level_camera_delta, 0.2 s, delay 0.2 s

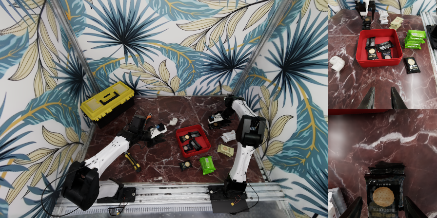R 404 840 538, -19 98 -1, -22 -3 98, 59. L 8 720 360, 83 53 15, 19 -1 -98, 22. Camera 895, 2 78 62, 100 -2 0

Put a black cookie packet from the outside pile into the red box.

R499501505506500501501 L500500500500500500501
